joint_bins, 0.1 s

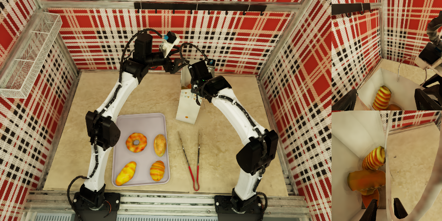R joints 28 107 108 -57 29 35, 450 -156 261, 67 -19 -72, -28 -96 0, 21. L joints -23 130 138 -21 44 10, 521 -49 372, 36 -92 -17, -93 -36 -2, 77. Camera -125 15 970, 53 0 -85, 2 -100 1

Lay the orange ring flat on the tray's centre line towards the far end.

129 127 133 122 129 129 61 128 116 111 125 122 132 210
